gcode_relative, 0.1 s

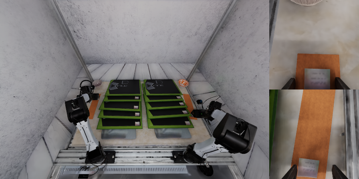R 316 -484 40, 50 -1 -87, 0 -100 1, 56. L 526 485 15, 62 2 -79, 4 -100 1, 56. Camera -59 61 801, 66 0 -75, 0 -100 -1

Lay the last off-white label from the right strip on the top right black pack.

T1 G91 G1 X0.0 Y0.0 Z0.0 A0.0 B0.0 C0.0 S56.8
T2 G91 G1 X0.0 Y0.0 Z0.0 A0.0 B0.0 C0.0 S57.3
